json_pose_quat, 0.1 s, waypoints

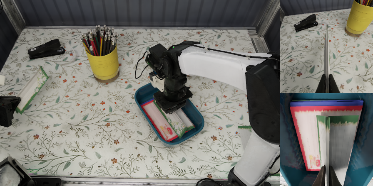R 244 -125 78, -1 -2 -100, 51 -86 1, 6. L 234 359 143, 83 -23 -50, -26 -97 1, 4. Camera -129 -41 704, 57 3 -82, 2 -100 -2
{"right": {"position": [0.244, -0.125, 0.078], "rotation": [0.007, 0.964, 0.264, -0.010], "gripper": 0.006}, "left": {"position": [0.234, 0.359, 0.143], "rotation": [0.068, 0.860, -0.111, 0.493], "gripper": 0.004}}

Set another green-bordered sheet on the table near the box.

{"right": {"position": [0.238, -0.128, 0.121], "rotation": [0.001, 0.964, 0.268, -0.003], "gripper": 0.000}, "left": {"position": [0.234, 0.358, 0.142], "rotation": [0.071, 0.861, -0.114, 0.491], "gripper": 0.000}}
